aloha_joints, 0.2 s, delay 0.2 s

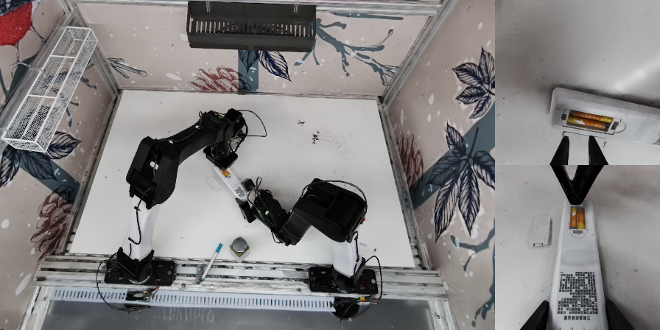R joints 54 113 26 57 13 6, 264 2 12, 66 56 -50, 64 -77 0, 49. L joints -31 125 100 -64 -2 6, 361 89 55, 2 4 -100, -61 -79 -4, 18. Camera -134 -8 945, 49 0 -87, 4 -100 2
[-0.546, 2.176, 1.740, -1.112, -0.030, 0.102, 0.20, 0.940, 1.979, 0.462, 0.992, 0.229, 0.112, 0.54]

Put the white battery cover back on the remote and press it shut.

[-0.524, 2.017, 1.556, -1.061, 0.043, -0.807, 0.40, 0.941, 1.993, 0.456, 0.900, 0.227, 0.108, 0.28]
